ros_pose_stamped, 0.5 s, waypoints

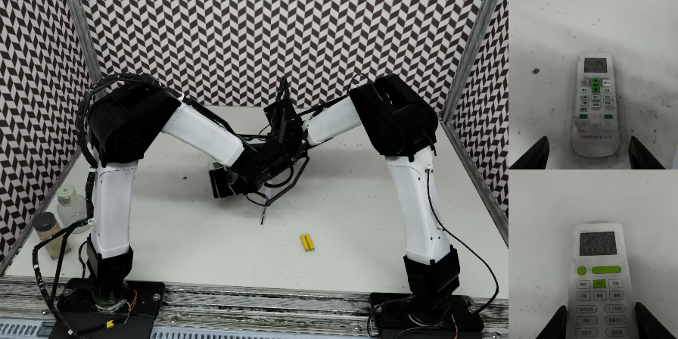R 458 -37 53, 76 5 -65, 7 -100 1, 55. L 311 102 56, 69 32 -65, 41 -91 -2, 69. Camera -393 4 707, 75 4 -66, 5 -100 0
right_pose: {position: {x: 0.4577, y: -0.0374, z: 0.0534}, orientation: {x: -0.908, y: -0.037, z: -0.418, w: 0.009}}
right_gripper: {position: 0.0547}
left_pose: {position: {x: 0.3108, y: 0.1024, z: 0.0559}, orientation: {x: -0.889, y: -0.189, z: -0.406, w: 0.097}}
left_gripper: {position: 0.0689}

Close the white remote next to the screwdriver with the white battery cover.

right_pose: {position: {x: 0.4566, y: -0.0366, z: 0.0481}, orientation: {x: -0.909, y: -0.035, z: -0.415, w: 0.010}}
right_gripper: {position: 0.0491}
left_pose: {position: {x: 0.3085, y: 0.1126, z: 0.0547}, orientation: {x: -0.890, y: -0.189, z: -0.405, w: 0.094}}
left_gripper: {position: 0.0700}
